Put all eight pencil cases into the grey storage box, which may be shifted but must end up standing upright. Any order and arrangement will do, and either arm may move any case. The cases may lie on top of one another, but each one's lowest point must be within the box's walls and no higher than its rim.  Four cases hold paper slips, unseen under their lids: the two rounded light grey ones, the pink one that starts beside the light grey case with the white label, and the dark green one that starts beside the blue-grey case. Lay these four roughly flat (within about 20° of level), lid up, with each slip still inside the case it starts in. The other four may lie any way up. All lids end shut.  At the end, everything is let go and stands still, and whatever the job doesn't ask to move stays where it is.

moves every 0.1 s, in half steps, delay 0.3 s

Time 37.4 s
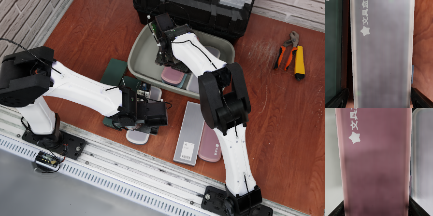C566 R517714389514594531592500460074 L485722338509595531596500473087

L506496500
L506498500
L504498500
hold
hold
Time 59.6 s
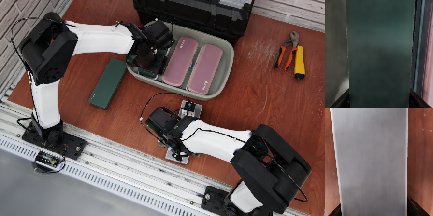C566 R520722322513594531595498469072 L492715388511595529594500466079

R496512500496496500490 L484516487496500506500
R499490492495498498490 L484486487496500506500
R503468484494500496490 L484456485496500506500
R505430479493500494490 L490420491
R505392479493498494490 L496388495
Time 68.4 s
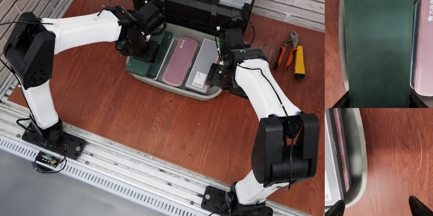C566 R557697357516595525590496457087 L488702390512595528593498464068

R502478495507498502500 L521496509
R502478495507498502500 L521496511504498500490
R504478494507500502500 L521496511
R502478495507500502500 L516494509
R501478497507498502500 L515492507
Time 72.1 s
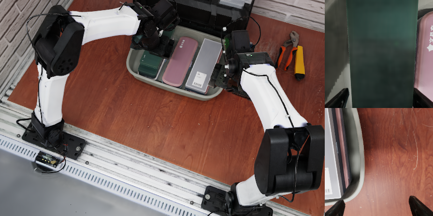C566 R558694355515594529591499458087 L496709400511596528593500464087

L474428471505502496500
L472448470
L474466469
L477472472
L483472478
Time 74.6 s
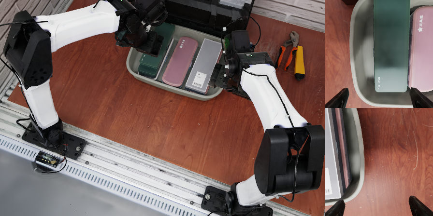C566 R558694355515594529591499458087 L488694392512595529593499464087

hold
hold
hold
hold
hold
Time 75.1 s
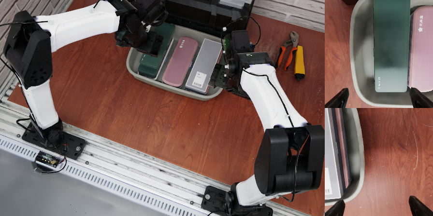C566 R558694355515595529591499458087 L488694392512595529593499464087

hold
hold
hold
hold
hold
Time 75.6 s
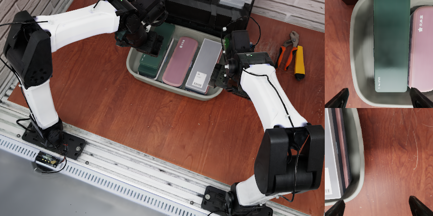C566 R558694355515595529591499458087 L488694392512595529593499464087

done
